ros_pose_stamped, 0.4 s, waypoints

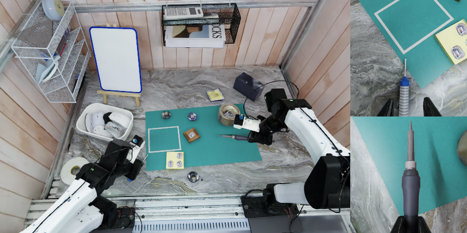R 234 -267 122, 11 28 -95, 92 -38 0, 15. L 185 189 86, 48 -33 -81, -57 -82 -1, 34. Camera -141 43 871, 56 -2 -83, -7 -100 -2
right_pose: {position: {x: 0.2341, y: -0.2668, z: 0.1216}, orientation: {x: -0.822, y: -0.549, z: -0.126, w: 0.086}}
right_gripper: {position: 0.0147}
left_pose: {position: {x: 0.1853, y: 0.1886, z: 0.0862}, orientation: {x: 0.908, y: -0.287, z: 0.293, w: 0.088}}
left_gripper: {position: 0.0336}

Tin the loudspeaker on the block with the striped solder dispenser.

right_pose: {position: {x: 0.2341, y: -0.2669, z: 0.1216}, orientation: {x: -0.822, y: -0.549, z: -0.126, w: 0.085}}
right_gripper: {position: 0.0002}
left_pose: {position: {x: 0.1632, y: 0.2123, z: 0.0603}, orientation: {x: 0.910, y: -0.290, z: 0.282, w: 0.088}}
left_gripper: {position: 0.0349}
